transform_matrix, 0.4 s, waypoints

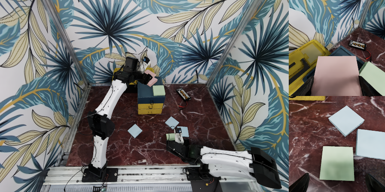R 178 -155 55, 68 4 -73, 7 -100 0, 94. L 518 30 322, 61 -59 -53, -70 -72 0, 74. Camera -101 67 882, 62 -3 -78, -2 -100 2
right matrix: 0.729 0.069 0.681 0.178 0.053 -0.998 0.044 -0.155 0.682 0.004 -0.731 0.055; gripper: 0.094
left matrix: 0.377 -0.695 0.612 0.518 -0.367 -0.719 -0.590 0.030 0.851 -0.002 -0.526 0.322; gripper: 0.074

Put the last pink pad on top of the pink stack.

right matrix: 0.732 0.047 0.680 0.195 0.038 -0.999 0.027 -0.148 0.681 0.006 -0.733 0.029
left matrix: 0.419 -0.682 0.600 0.534 -0.381 -0.731 -0.566 0.019 0.824 0.009 -0.566 0.281; gripper: 0.063
